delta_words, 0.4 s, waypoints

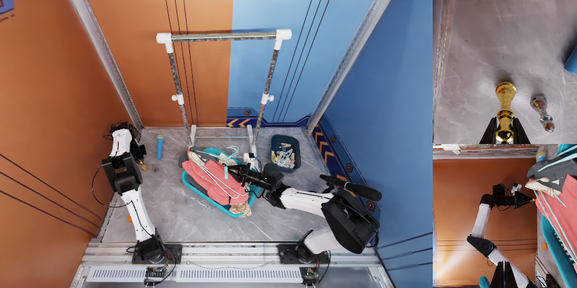R 48 656 413, -92 2 40, 2 100 -2, 3. L -415 801 551, 0 100 1, 92 0 40, 18. Camera 878, 0 76 64, 100 0 0

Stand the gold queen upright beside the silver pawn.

R right 0 close 3 L right 2 down 10 near 4 tipnear 2 close 14
